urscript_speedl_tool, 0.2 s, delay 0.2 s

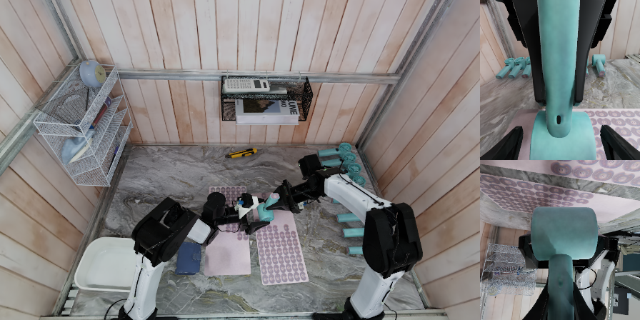R 117 740 429, -85 52 -9, 17 11 -98, 22. L 103 789 430, 98 8 18, 17 11 -98, 79. Camera 896, 2 76 64, 100 -3 0

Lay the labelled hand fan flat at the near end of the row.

speedl(in_tool([-0.001, 0.000, 0.002, 0.00, -0.01, 0.02]), a=5) # right
rq_move(255) # right
speedl(in_tool([-0.001, -0.001, -0.135, 0.22, -0.09, -0.13]), a=5) # left
rq_move(42) # left
